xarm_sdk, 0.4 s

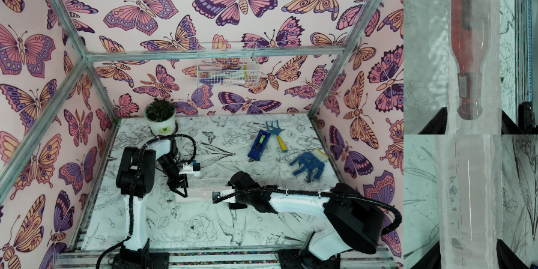R 247 -37 43, 45 42 -79, 87 -2 49, 59. L 258 147 46, -55 -46 -69, -78 0 62, 56. Camera -121 65 889, 64 0 -77, -2 -100 -2
right.set_servo_cartesian([246.9, -37.4, 42.7, 148.3, -21.8, 101.9])
right.set_gripper_position(553)
left.set_servo_cartesian([257.8, 146.6, 46.3, 138.1, -21.2, -71.8])
left.set_gripper_position(528)

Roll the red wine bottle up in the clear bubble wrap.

right.set_servo_cartesian([223.2, -38.3, 35.1, 160.0, -22.5, 99.2])
right.set_gripper_position(500)
left.set_servo_cartesian([239.6, 158.4, 51.0, 133.5, -16.7, -72.4])
left.set_gripper_position(747)
